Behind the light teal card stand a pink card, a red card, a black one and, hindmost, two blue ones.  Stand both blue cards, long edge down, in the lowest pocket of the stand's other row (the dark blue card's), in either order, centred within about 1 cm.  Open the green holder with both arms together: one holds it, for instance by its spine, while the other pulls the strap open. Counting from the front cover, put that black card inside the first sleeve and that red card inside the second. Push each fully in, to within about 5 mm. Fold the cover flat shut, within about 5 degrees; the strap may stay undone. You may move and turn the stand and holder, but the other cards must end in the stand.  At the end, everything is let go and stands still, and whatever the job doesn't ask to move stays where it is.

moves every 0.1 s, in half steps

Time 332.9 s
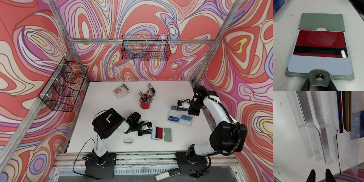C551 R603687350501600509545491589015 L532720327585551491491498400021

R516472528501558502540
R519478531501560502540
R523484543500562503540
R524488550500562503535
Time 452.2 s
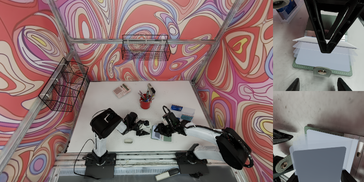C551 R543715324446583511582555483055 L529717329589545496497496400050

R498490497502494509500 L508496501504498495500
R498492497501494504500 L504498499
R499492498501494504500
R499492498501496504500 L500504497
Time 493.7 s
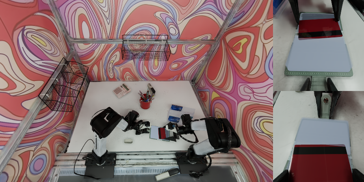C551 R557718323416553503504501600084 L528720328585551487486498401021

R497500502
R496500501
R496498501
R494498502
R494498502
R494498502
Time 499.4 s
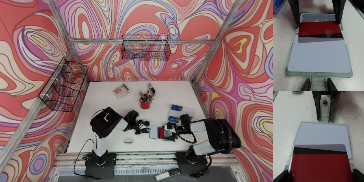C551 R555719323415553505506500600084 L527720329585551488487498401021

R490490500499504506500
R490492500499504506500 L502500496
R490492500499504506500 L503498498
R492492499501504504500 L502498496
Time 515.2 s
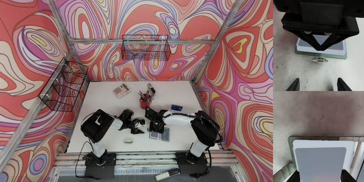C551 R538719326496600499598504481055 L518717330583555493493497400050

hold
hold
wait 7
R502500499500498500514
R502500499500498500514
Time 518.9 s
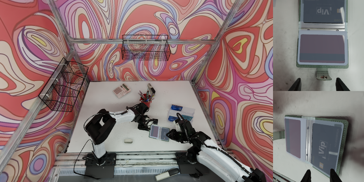C551 R562712316449580530581557488026 L527711332553584490481500402045

R506510482506484524500 L481520489497500512500
R495506481504480522500 L484518489497502512500
R494510479502480522500 L487516490497502510500
R501514482502486522500 L491512492498502507500
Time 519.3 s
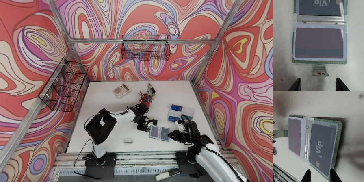C551 R564712316441574532576564493026 L525713331549586489481498402045

R496510482501486517500 L498504494
R489506483501486514500 L500502497
R486504485500488510500
R489506489499492508500
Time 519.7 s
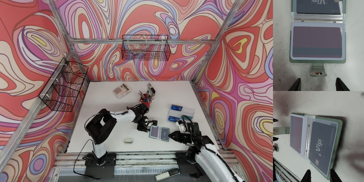C551 R565712315437571531574567497026 L524714330548587488481498402045

R491506489498494507500
R493508491498496507500
R494506492496498505500
R498502497
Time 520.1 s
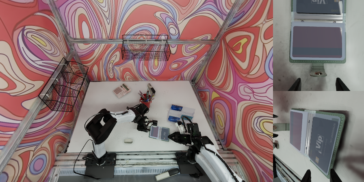C551 R564714314434570529572569498026 L524714330548587488481498402045

hold
hold
hold
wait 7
R506502508496500501500 L507510499501502507495
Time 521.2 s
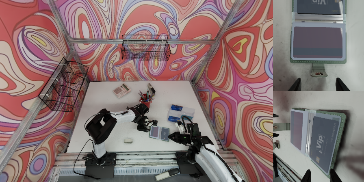C551 R564714314434570528572569497026 L525714330548587488481498402044

R514504512490502503500 L514520499503506513495
R515506513486500505500 L517528499503506513500
R511496517493496508500 L515524503505504509500
R499494518503492508500 L512514506504500505500
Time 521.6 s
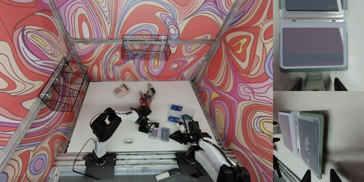C551 R567717314434572522571569486026 L526719329543589486478495403041

R494496515509492505500 L516506508
R492498509510494503500 L517498509
R492502506507496502500 L514494512
R493508498 L510490513
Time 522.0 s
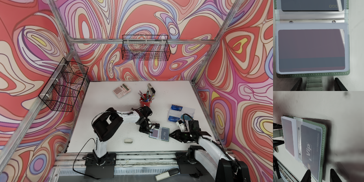C551 R567717317433570525570570490026 L528721328542589486476496403041

R491512492 L507492512
R491510489 L507492512504496499495
R493506491 L507492509503496500495
R494504489 L507492509503498500490
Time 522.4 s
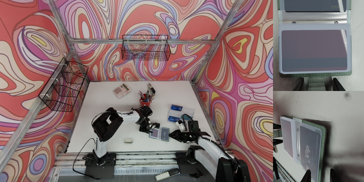C551 R567718317433570525571570491026 L528720329543589487477497403035

R494504489495498504500 L505494506503498500490
R493504488494498502500 L500498500501500502490
R494504489495498504500 L496502495498500501490
R495502491 L496502495498500501490
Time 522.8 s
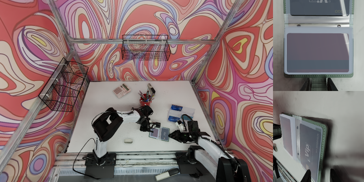C551 R566718316432570524570571491026 L529719330543589489478498403021

R498502494 L496502498498500501490
L496502498498500501490
L496502498498500501495
L496502498498500501495
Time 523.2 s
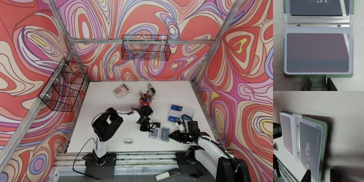C551 R566718316432569523569571491026 L529719330543589489478498403021

L496502498498500501495
L496502498498500501505
R496500501 L496502498
R491500502 L496502498
R485500504 L496502498496500488500
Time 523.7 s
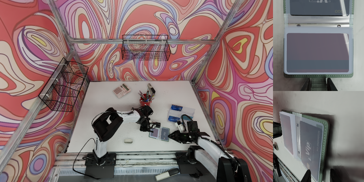C551 R565718316431569522569572490026 L529719330543590489478498403021

R486500508 L496502498493500475500
R488498514 L496502495489500463500
R491498517505506496500 L496502495490502457500
R494490518506506495500 L498500494490502457500
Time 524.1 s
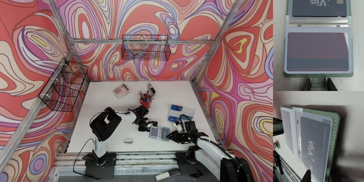C551 R562718315430569519568573490026 L528720330558580485478497402021

R498482520508506497500 L498500494491502456500
R499474521507506499500 L499498496491502459500
R498472520506504498500 L499498496491502462500
R496472518504502499500 L501498494493502468500
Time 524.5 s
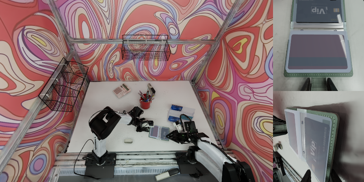C551 R561716315429568521567573489026 L528720330572567482478498402021

R495470519507502499500 L504498495492502471500
R496470518507502499500 L504498495494502472500
R494468518508502501500 L504498495494502472500
R494466518508502501500 L504498495495502474500
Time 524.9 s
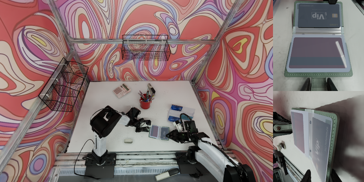C551 R560714315429567521566574489026 L527720330580557481479497402021

R495472516507502499500 L504498495495502481500
R498476517507502499500 L505498496497502487500
R499480516506502498500 L505498496498502491500
R501482517506500498500 L503498498499502493500
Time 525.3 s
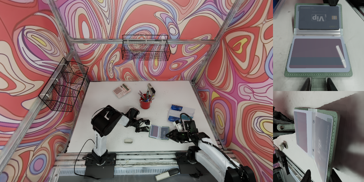C551 R559713315428566521566575489026 L527720330583552480479497402021

R499482518506500498500 L503498498501502494500
R499482518509500498500 L503498498
R499486516509500498500 L502498496
R502494509
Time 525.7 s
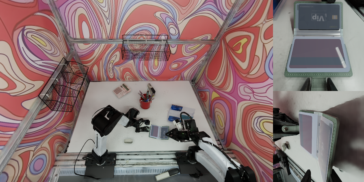C551 R559711317428566522565575490026 L528720330584551480479497402021

R502498506
R502498506
R501500504
hold
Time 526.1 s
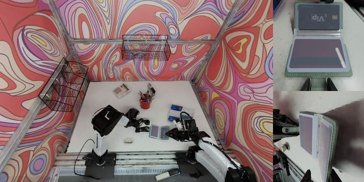C551 R559711317429566523566574491026 L528720330584551480478498402021

hold
hold
hold
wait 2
R485488504504500499500
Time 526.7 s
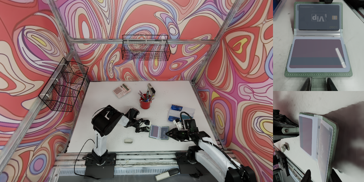C551 R559711317429567523567574491026 L528720330584551480478497402021

R472476506509500498500
R459468512509502498500
R454466523508508501500
R451474528503512500500
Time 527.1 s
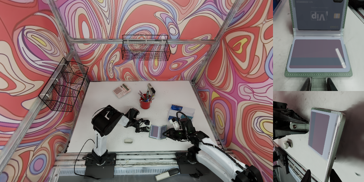C551 R552707317428566522568574499026 L528720330584551480478497402021

R449480532501514502500
R445488537501514502500
R444492541504516502500
R444500541506516498500
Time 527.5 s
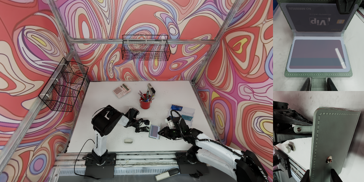C551 R544707318432570520570571494028 L527720330584551480478497402021

R442506540508514497500
R453502537511508501500 L504498499
R500500500500500500500 L506498498
R500500500500500500500 L506498498
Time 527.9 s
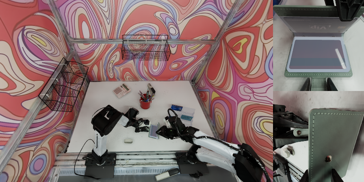C551 R542707319435574520573567490029 L527720330584551480478497402021

R512494493 L506498498
R508498491 L506498498
R508500491 L506498498
R508506494 L501498504
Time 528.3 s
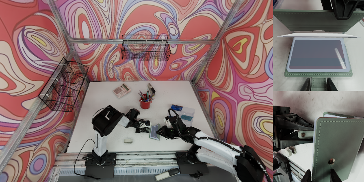C551 R542706319434572521573568491026 L528720328583551478476497403021

R509508493 L497498512
R509508493 L497498512
R509508493 L497498510
R509510493 L497498510
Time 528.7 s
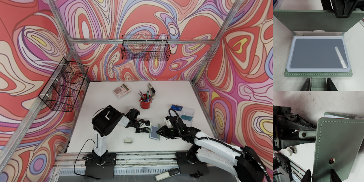C551 R542706319434572521572569492026 L528720328583551478477497403021

R507512492 L499498508
R505510494 L498498507
R504508495 L499500506
R504508495 L499500506
R504508495 L499500506
R505508496 L499500506
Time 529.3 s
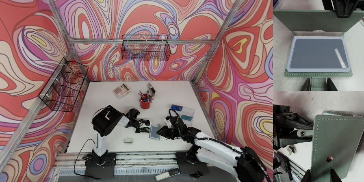C551 R542706318434572521572569492026 L528720329584550478477497403021

R502504496499502498515 L499500506
R500502497502502499515 L499500506
R497494500504504499509
R493484508507506502500
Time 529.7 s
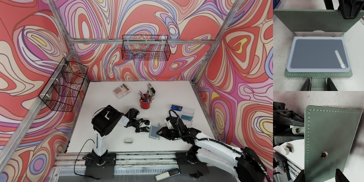C551 R543707317435573520573568492041 L528720330584550479477497403021

R490482510507506502500
R490482513508508504500
R484484515508508504500
R481484518506506505500
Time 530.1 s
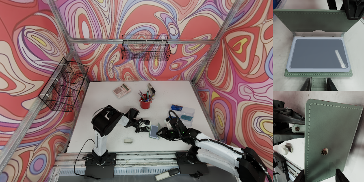C551 R543708317436574521574567492041 L528720330584550479478497403021

R477484523506506505500
R474484525508506507500
R470484526508506507500
R472482526508506507500
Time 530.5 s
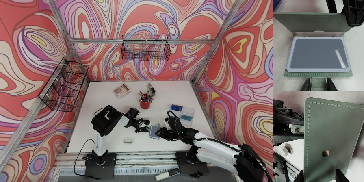C551 R541709317436574521574567492041 L528720330584550480478497403021

R471484528506506505500
R471484528507508502500
R471484528507508502500
R470486526508506501500
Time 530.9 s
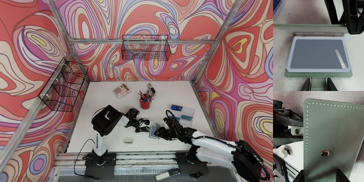C551 R540709318437575520575566491042 L528720330584551480478497403021

R469488529508506501500
R469490529508506501500
R469492529507506499500
R471490528506508498500
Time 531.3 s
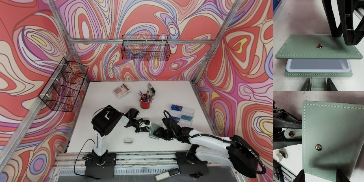C551 R538712318440578520578562490042 L528720330584551480478497402021

R466480529508508501500
R463476531510508503500
R462476532510508503500
R462478532507508502500
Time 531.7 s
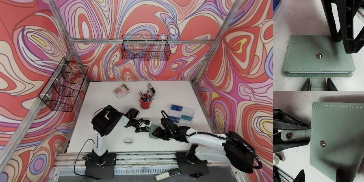C551 R536714318444581519581558490042 L528720330584551480478498402021

R468478530508508504500
R472478526508508507500
R477476523508506507500
R477478523508506507500
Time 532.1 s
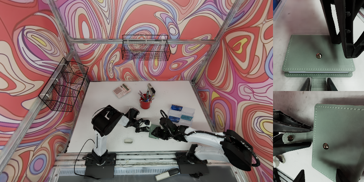C551 R535714319445581519581557489042 L528720330584551480478498402021

R477478523508506507500
R477476523508506507500
R479478522508506507500
R484480518508504507500
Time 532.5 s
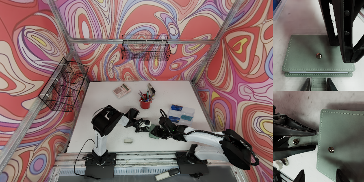C551 R534712321445580522580559489042 L528720330584551480478498402021

R490486510505502506500
R495494504
R498496501
hold
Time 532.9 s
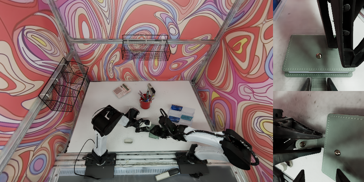C551 R533711322443579524579560489042 L528720330584551480478498402021

hold
hold
R510482497 L500500497499500498528
R521466494 L500500497500500500528
R534452494494500489528 L500500497498500501517
